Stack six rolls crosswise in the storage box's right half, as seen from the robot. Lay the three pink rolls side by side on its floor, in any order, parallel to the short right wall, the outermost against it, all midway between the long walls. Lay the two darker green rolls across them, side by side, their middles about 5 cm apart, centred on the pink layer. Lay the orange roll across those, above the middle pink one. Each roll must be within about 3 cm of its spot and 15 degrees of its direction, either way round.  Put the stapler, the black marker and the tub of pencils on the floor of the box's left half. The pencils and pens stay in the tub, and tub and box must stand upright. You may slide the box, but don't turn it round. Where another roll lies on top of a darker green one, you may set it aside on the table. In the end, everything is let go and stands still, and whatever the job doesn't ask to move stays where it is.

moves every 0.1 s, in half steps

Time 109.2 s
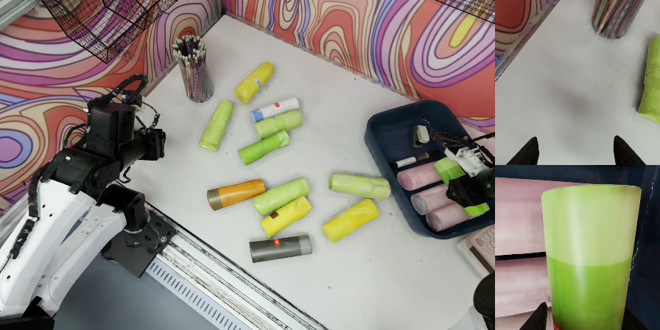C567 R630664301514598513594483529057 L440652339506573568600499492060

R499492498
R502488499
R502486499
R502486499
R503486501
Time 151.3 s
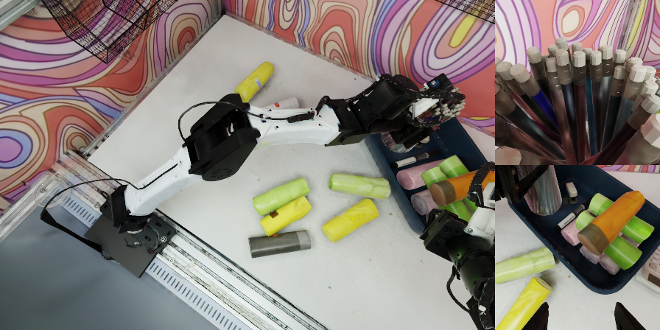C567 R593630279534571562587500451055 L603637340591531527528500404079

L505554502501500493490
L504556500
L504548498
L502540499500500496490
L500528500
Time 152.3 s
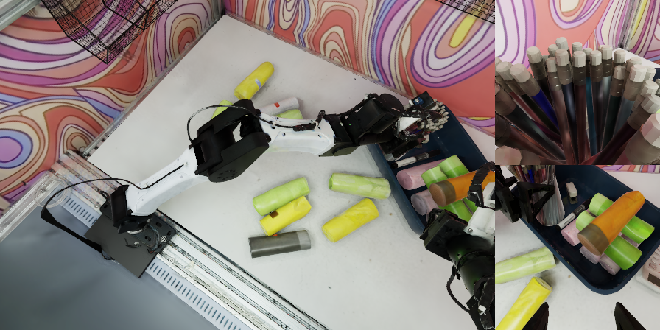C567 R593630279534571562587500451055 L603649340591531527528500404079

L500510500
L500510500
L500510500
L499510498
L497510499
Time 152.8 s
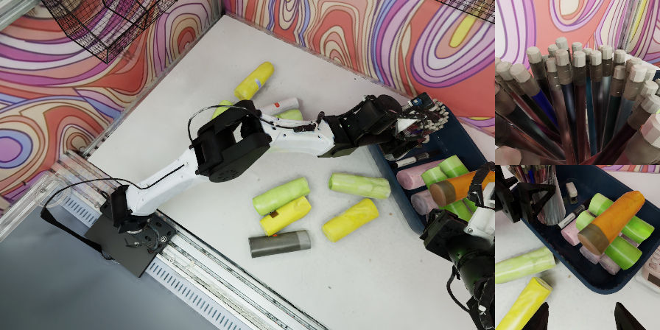C567 R593630279534571562587500451055 L604649340592528527528500404079

L497510499
L498510501
L498510501
L497510499
L497510499
L497510499
L498510501
L497510499
L497510499
L497510499
L498508501
L497510499
L497508499
L497510499
L498508501
L497508499
L497508499
L499508498
L497500499500500504515
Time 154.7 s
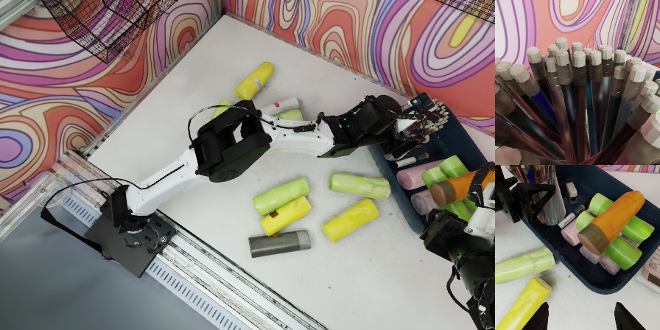C567 R593630279534571562587500451055 L604649340592528527528500404079

L497494499500500504515
L498494501500500504513
L498492501
L488456497502500495500
L477422493503500488500
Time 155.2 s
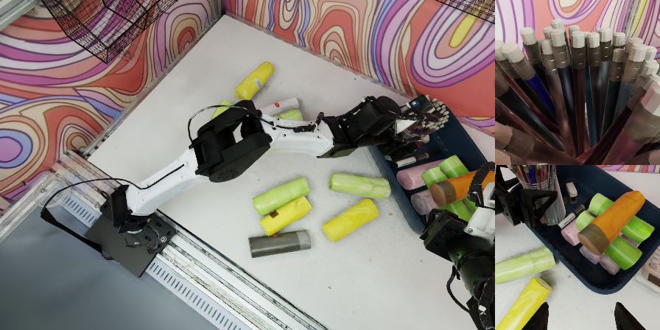C567 R593630279534571562587500451055 L602652340591532526528500404091

L450404485504500485500
L435370481507500477500
L424356477508500474500
L421360476508500474500
L403378473508500479500
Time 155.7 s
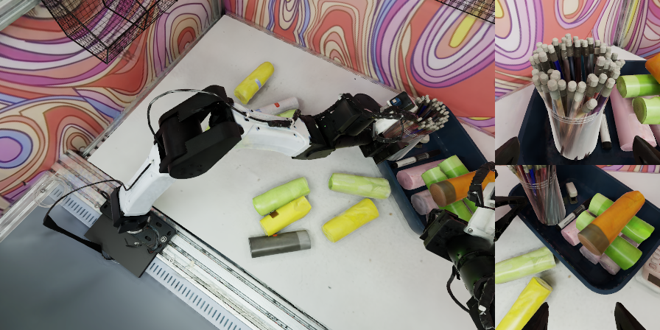C567 R593630279534571562587500451055 L586641335592531526528499404091

L385396468506500484500
L372418463506500489500
L371428461504500489500
L404454471504500494500
L435478481503500497500
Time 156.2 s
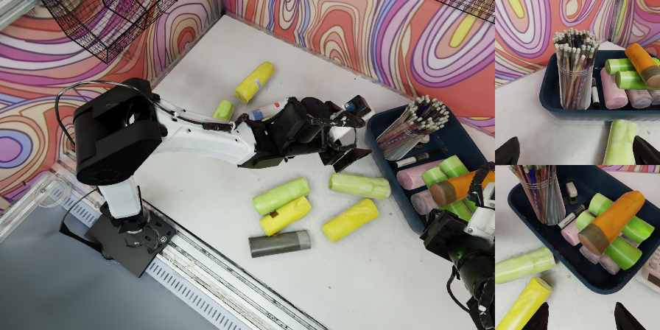C567 R593630279534571562587500451055 L561635327591531526528499404091

L473486493
L487488499
L498474501504500494500
L501468502505500491500
L501468502505500491500
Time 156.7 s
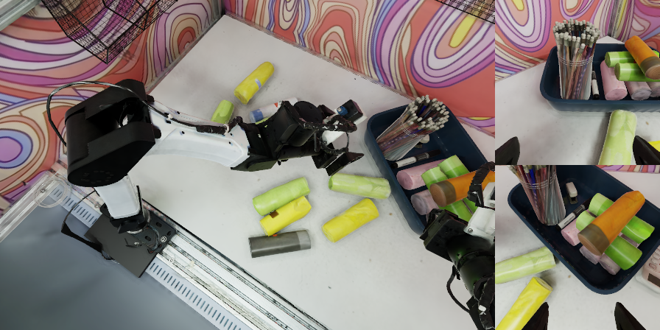C567 R593630279534571562587500451055 L558637327591533526528499404091

L501466502505500491500
L499470503504500494500
L499474503504500494500
L501482502
L501494502
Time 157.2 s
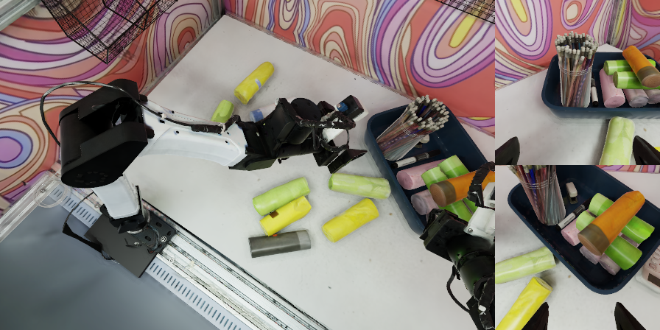C567 R593630279534571562587500451055 L558633327592529526528499404091

hold
hold
hold
hold
hold
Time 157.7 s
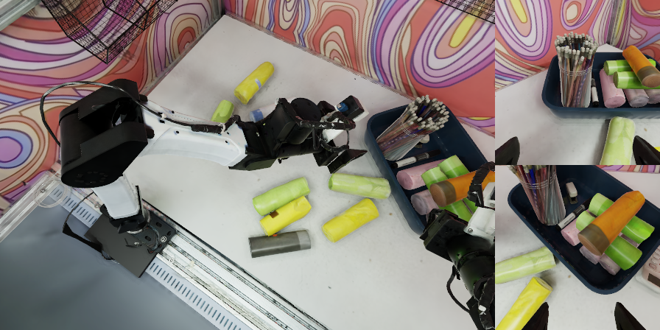C567 R593630279534571562587500451055 L558633327592529526527500404091

hold
hold
hold
hold
hold
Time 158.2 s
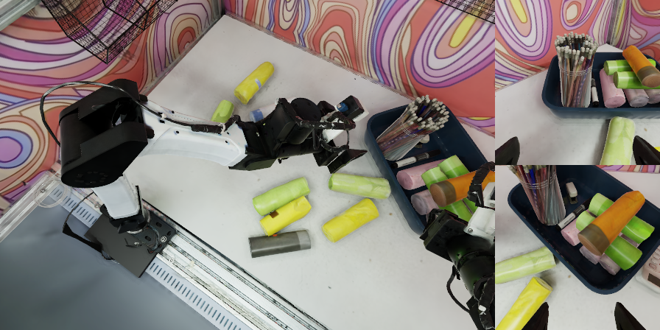C567 R593630279534571562587500451055 L558633327592529526527500404091

hold
hold
hold
hold
hold
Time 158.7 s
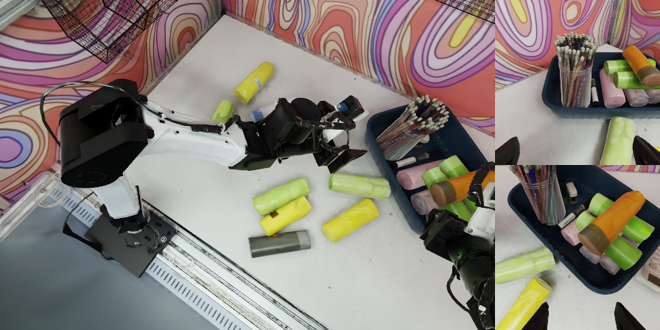C567 R593630279534571562587500451055 L558633327592529526527500404091

done
